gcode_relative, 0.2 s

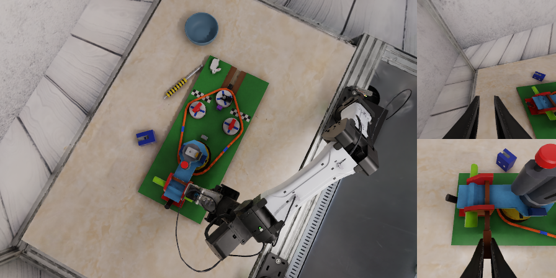R 293 132 105, 59 1 -81, 1 -100 0, 12. L 330 351 338, 94 8 -34, -2 -96 -27, 23. Camera 318 72 845, 6 -12 -99, -89 -46 0

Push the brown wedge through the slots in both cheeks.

T1 G91 G1 X-0.4 Y-0.3 Z0.1 A0.1 B-0.3 C0.1 S8.7
T2 G91 G1 X0.0 Y0.0 Z0.0 A0.0 B0.0 C0.0 S22.9
